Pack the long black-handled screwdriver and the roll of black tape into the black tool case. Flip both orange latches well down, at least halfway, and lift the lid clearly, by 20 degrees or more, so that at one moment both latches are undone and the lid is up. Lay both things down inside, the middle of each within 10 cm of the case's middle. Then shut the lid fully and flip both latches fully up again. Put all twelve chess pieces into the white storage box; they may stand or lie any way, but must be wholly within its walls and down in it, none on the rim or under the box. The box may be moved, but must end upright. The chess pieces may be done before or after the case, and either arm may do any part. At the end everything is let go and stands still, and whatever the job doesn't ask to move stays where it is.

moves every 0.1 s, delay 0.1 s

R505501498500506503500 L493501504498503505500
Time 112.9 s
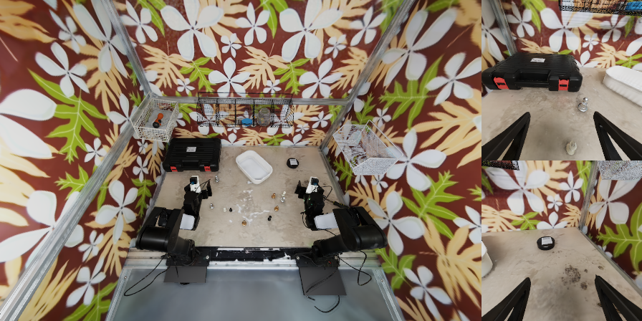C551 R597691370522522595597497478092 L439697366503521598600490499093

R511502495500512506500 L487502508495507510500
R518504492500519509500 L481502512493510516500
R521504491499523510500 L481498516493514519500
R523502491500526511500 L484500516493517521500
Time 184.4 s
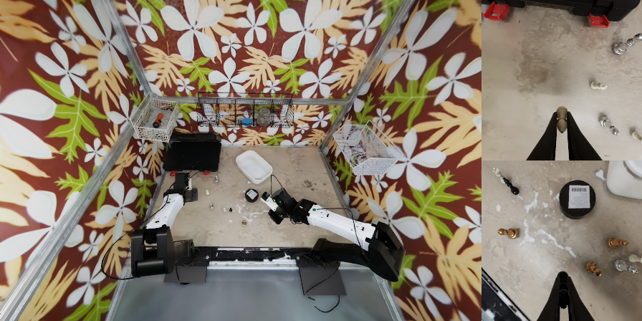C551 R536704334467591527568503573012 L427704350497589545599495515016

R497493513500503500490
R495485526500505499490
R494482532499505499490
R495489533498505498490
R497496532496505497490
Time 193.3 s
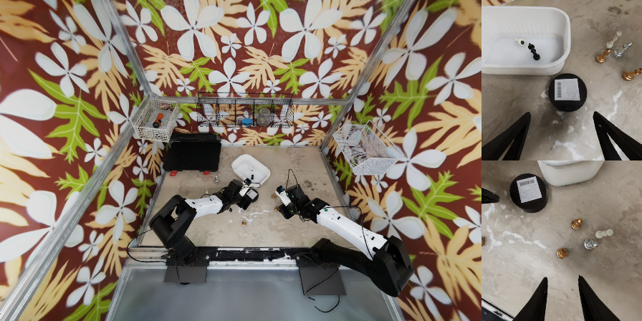C551 R554703340476591535585502552045 L503708356553570548571494430092

L498484490509499491500
L499484492508499492500
L500482496508498492500
L501482499508498492500
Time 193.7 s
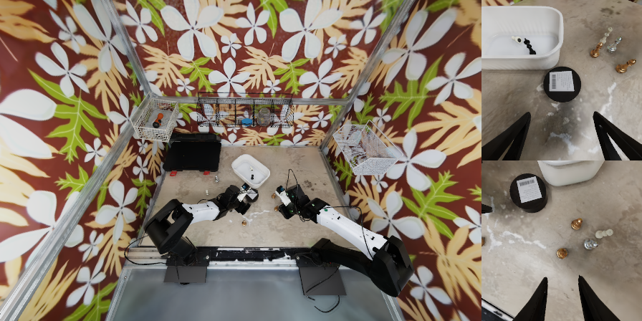C551 R554703340476591535585502552045 L501710350556567549570494428092

L501483500507498493500
L500484500506497493500
L501483500506497493500
L500484500506497493500
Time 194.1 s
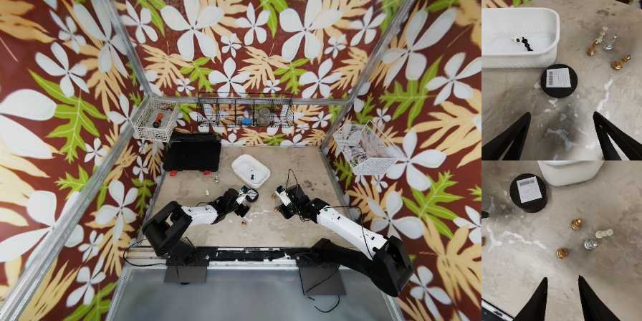C551 R554703340476591535585502552045 L500711347557565550569495428092

L501483502506497494500
L501483505505497494500
L502482506505497494500
L502482506504497495500
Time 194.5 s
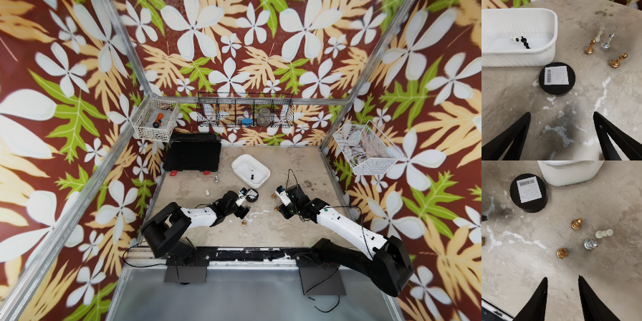C551 R554703340476591535585502552045 L500711346558564551569495428092

L501483506504497495500
L501483506504497495500
L501486505503498496500
L500492504502498497500
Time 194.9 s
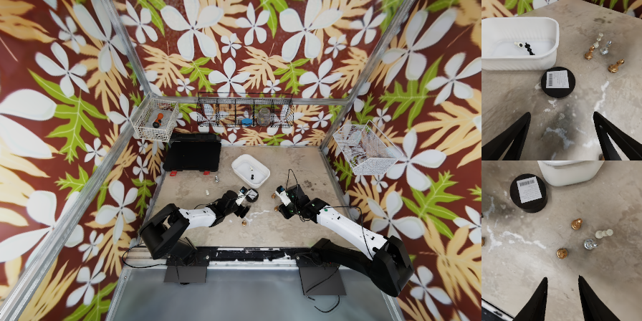C551 R554703341476591535585502552045 L501707347560560554570495429092

L500497502
hold
hold
hold
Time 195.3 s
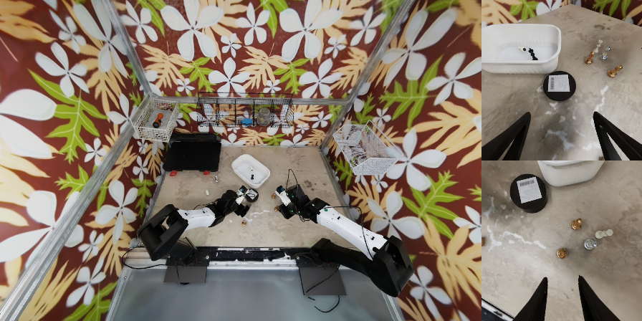C551 R554703341476591535585502552045 L501706348560559555571494429092

hold
R497509505 L504508505
R494517510 L508515511
R492527514 L513524516
R491531516 L517526520
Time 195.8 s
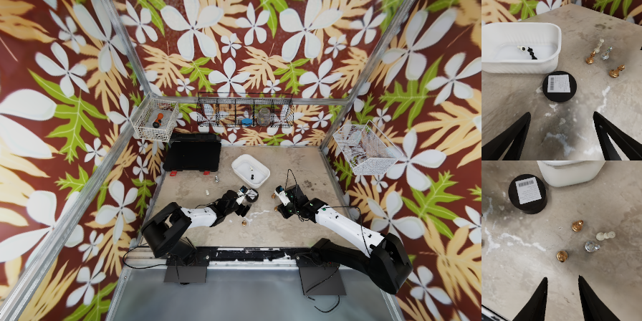C551 R552707342476591534585502552045 L501712349559561554571494429092

R490529518 L522518526
R489525520503501502500 L525512530504500497500
R490521518503501502500 L527506532504500497500
R492518516503501502500 L526504532503500498500
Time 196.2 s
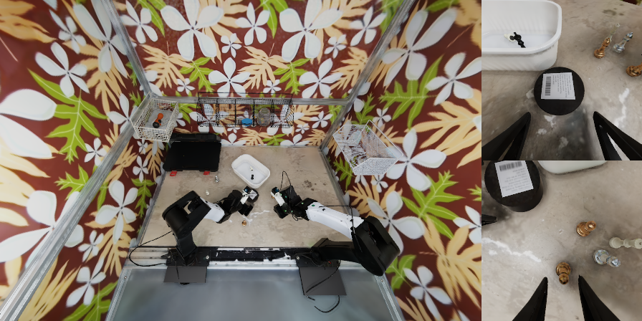C551 R550717346477591534585502553045 L508720356558561554571494430092

R495510511502501501460 L523501528503500498500
R497505507502501501460 L519501523
R499503504501501500476 L511504514
R501503502500501500489 L506505508
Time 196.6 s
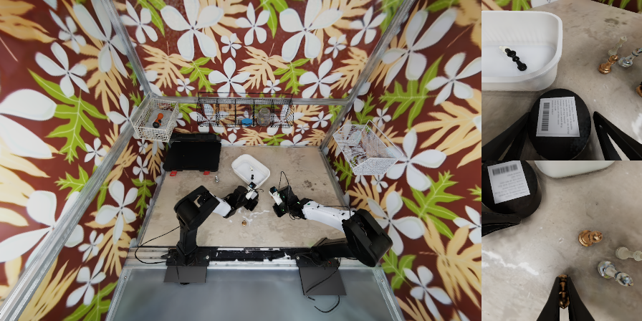C551 R548718349475590536585502552012 L514719361560559555571494430092

R501494501499500499489 L503504505
R502485500498500499489 L502503505
R502471501 L502503505
R500457504 L502503504
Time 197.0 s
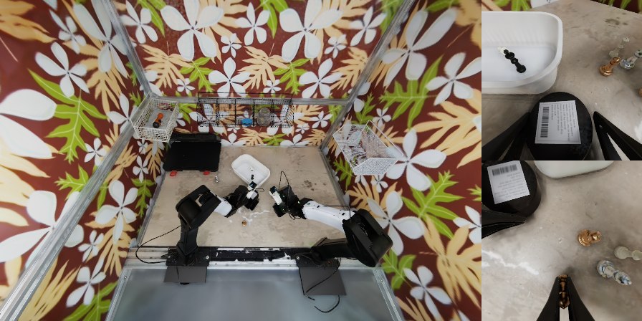C551 R549716348476591535585502552012 L514720362560559555571494430092

R500458503 L500503503499500501460
R503468499 L499502501499500501460
R505485495497500498490 L499501500500500501460
R505494494496500498490 L500501499500500501460
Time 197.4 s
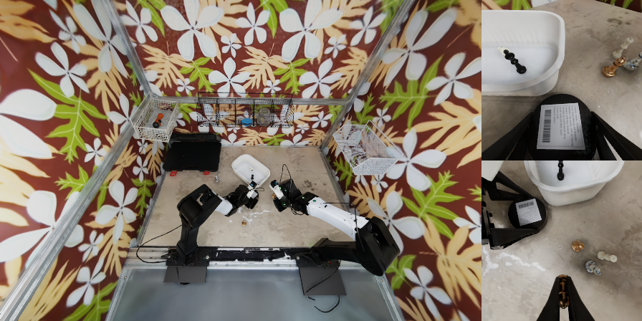C551 R547704350475589537585502552012 L514720363559559555571494430082

R503496496 L498491500500500501460
R502495500 L497481500
R501493501 L496473500
R500493502 L495467501
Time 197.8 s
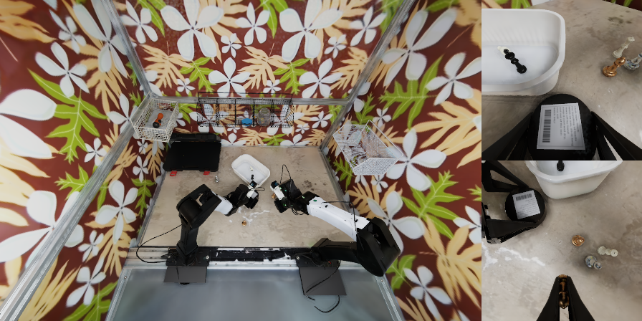C551 R548705349477591535585502552012 L513719363558561554572495430082

R499493502 L497466502
R500495502 L498471502
R500497501 L498477500
L499480499
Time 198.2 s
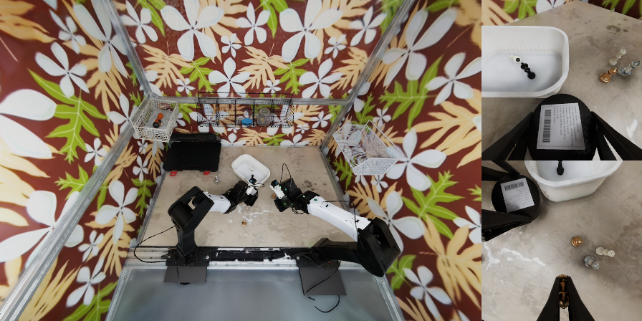C551 R548703350476591535586502552012 L512712364557561555572495431082

L500479499
L501477500502502498490
L501476501502502497490
L501476501502501497490
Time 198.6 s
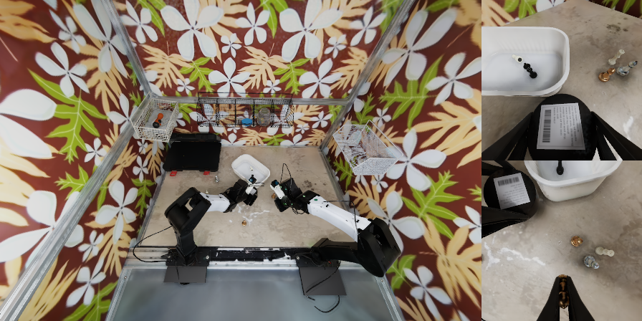C551 R548703349476591535585502552012 L511710364557562554572495431082

L502479501502501497490
L502482500502501497490
L503484500502501497490
L502484500503501497490
